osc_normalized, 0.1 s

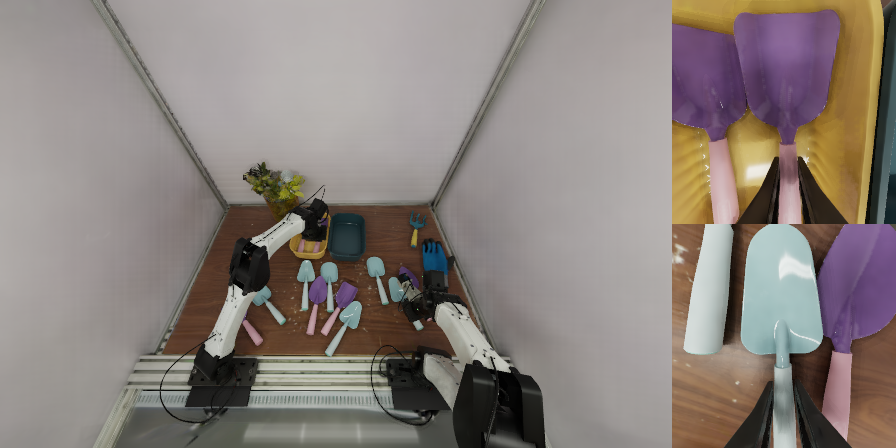R 193 -314 21, 25 10 -96, 36 -93 -1, 25. L 497 39 42, 30 -10 -95, -10 -99 7, 19. Camera -49 -60 800, 64 2 -77, 1 -100 -2

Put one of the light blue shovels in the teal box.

[0.000, 0.000, 0.000, 0.000, 0.000, 0.000, 1.00, -0.002, 0.001, -0.010, 0.000, 0.000, 0.000, 0.21]
